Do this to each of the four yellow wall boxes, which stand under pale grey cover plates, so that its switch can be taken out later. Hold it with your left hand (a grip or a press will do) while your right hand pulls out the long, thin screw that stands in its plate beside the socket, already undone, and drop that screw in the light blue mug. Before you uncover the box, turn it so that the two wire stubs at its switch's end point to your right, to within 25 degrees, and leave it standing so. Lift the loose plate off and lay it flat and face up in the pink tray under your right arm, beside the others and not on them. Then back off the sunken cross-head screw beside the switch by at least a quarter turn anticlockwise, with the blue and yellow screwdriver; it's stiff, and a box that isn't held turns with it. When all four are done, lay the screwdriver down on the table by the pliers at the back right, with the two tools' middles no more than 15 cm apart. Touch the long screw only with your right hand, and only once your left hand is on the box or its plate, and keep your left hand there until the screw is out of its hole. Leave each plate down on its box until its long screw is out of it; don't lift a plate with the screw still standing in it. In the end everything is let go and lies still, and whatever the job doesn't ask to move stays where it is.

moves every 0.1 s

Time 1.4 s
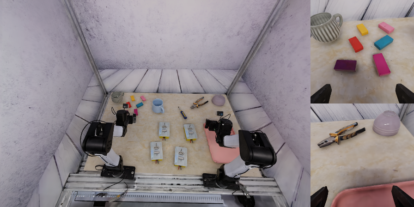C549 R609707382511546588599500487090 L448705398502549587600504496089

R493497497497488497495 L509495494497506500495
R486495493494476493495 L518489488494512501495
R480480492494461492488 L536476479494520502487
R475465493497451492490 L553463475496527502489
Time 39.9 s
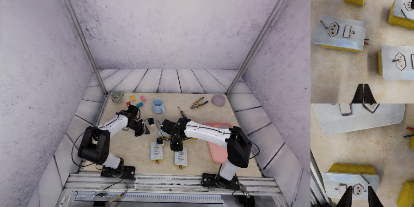C549 R532702328499600497511503599021 L490701353564577498508490401000

R508500502503502495500 L511474511508503490500
R506499501502502496500 L511474511508503490500
R506500501502502496500 L510477510508503491500
R505499501502501496500 L507483507506502493500
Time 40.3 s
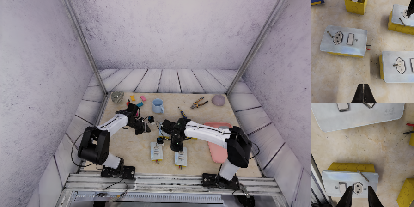C549 R533702328501600497512503599021 L492697355569573499506493400000

R504500501502501497500 L505489504504501496500
R502500501 L502493502503501498500
L501497502
hold
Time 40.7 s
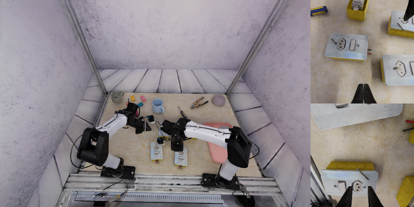C549 R533702328503600498513501599021 L493695356571570500504496400000

hold
hold
hold
R494508500502501502500
R488515501504503504500
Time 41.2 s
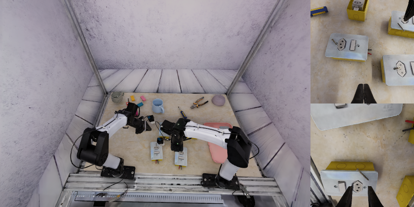C549 R533702328502600499514500599021 L493694356571570501504497400000

R492522499503502503500
R500526496500501500500
R503520498
R501512500
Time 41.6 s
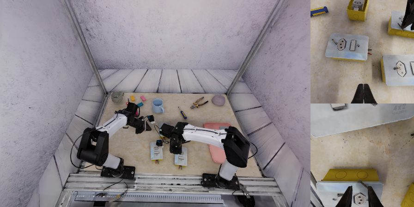C549 R532708327502600500514500599021 L493694356571570501504497400000

R500506501
R501504500
R502504499
R502504499
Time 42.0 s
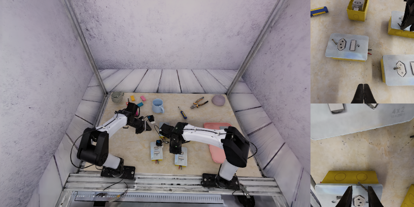C549 R532709327501600500514500599021 L493694356571570501504497400000

R502503499
R501502500
hold
hold
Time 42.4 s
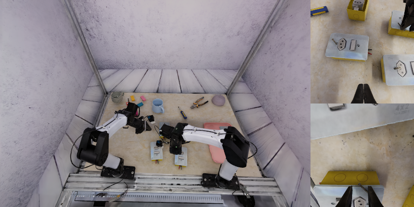C549 R532709327502600500514500599021 L493695356571571501504497400000

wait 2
R502501500
R503502500
R503503499
R501503500
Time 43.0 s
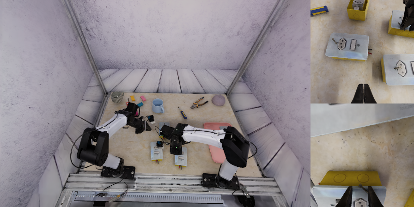C549 R533711327502600500514500599021 L493695356571571501504497400000

R500503501
R499503501
R499504501
R499504501
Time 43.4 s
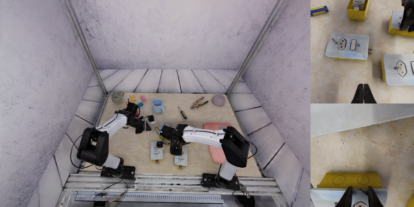C549 R533712327502600500514500599021 L493695356571571501504497400000

R499503501
R500500500
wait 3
R499500501
R498500501
R498502501
R498503501
R498503501
R498503501
R498503501
R498503501
R498503501
R499503501
R499503501
R499503501
R499503501500501500478
R499503501500501500478
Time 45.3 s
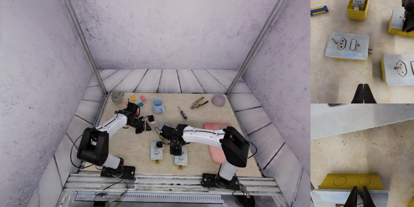C549 R532712327501600500514500599005 L493695356571571501504497400000

R500503501501500499493
R502500499
R504498498
R504498499
R504498499
R504498498
R505495497
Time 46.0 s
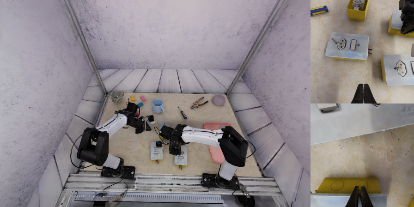C549 R531713327501600501515499599003 L493695356571571501504497400000

R506491496499500498497
R506487496
R505483496498500498497
R502475498
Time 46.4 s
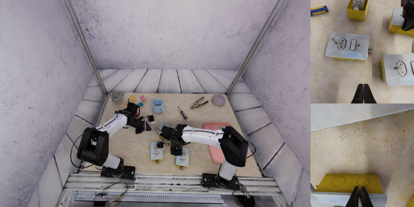C549 R534712326506600499515500599004 L493695356571571501504497400000

R498468500
R493467503502500505497
R490468504503500506497
R491476503502500506497
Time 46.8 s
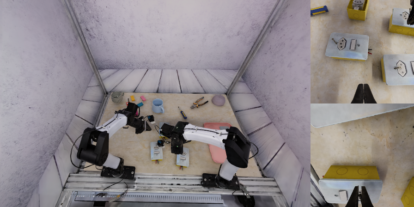C549 R534706326506600499515500599004 L493695356571571501504497400000

R492483503502500505497
R493488502501500504497
R493488502501500505497
R492488503501500505497
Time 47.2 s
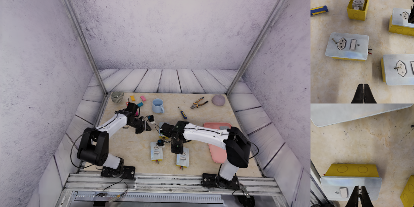C549 R534705326506600499515500599004 L493695356571571501504497400000

R491489503502500505497
R492490503502500505497
R495493502501500504497
R497496501
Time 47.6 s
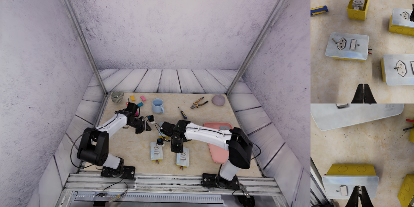C549 R533702327503600501515498599004 L493695356571571501504497400000

R497499500
R497500500
R498501500
R498501500
R499501499
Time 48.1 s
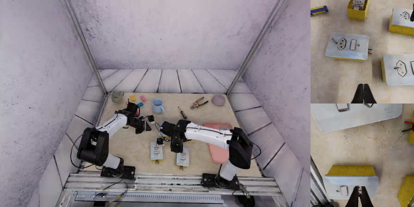C549 R533702327502600501515499599004 L493695356571571501504497400000

hold
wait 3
R502492507501500503497
R504483515501500506497
R501472534504502513497
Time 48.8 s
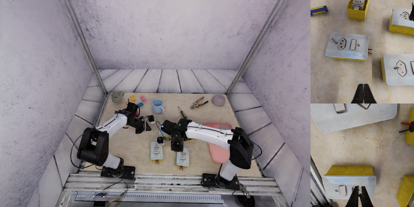C549 R533700330498600501516499599004 L493695356571571501504497400000

R496463550507504519497
R486468563509505522497
R477477570509505522497
R470487574509505522497
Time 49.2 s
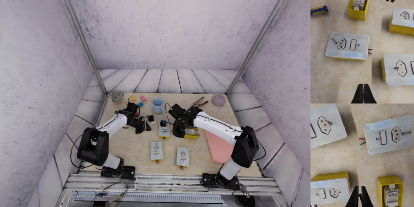C549 R531689349478597511527495596004 L493695356571571501504497400000

R467495576507506521497
R467499576507506520497
R466496577507506521497
R466493577508507522497
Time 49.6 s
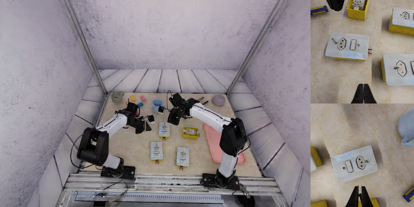C549 R523689373462590520536495593004 L493695356571571501504497400000

R467492578508507522497
R468492578508508523497
R468492580508509523497
R468496579508509523497
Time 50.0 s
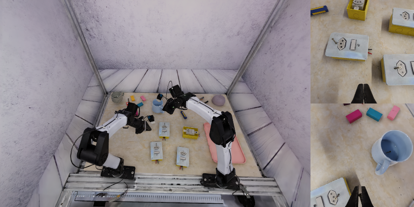C549 R515687396447579531545495589004 L493695356571571501504497400000

R467499580508509523497
R467507574507509521497
R468514568506508520497
R476517551504506515497
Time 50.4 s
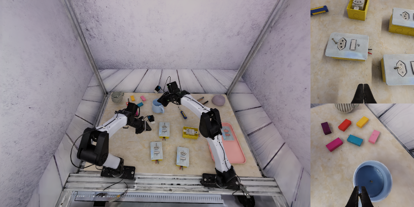C549 R506691418437566541554499584004 L493695356571571501504497400000

R483517537503504510497
R491509522503502507497
R494502514503501505497
R496499510503501504497
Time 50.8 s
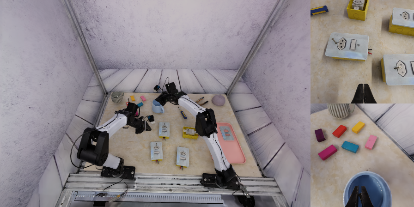C549 R503694423435562543555501583004 L493695356571571501504497400000

R498501509502501503497
R498501508502501503497
R498502508502501502497
R499503507
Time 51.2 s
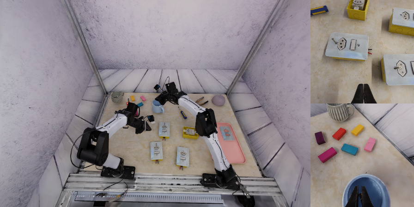C549 R503693424434561544556500583004 L493695356571571501504497400000

R499505505
R500505503
R500503501
hold
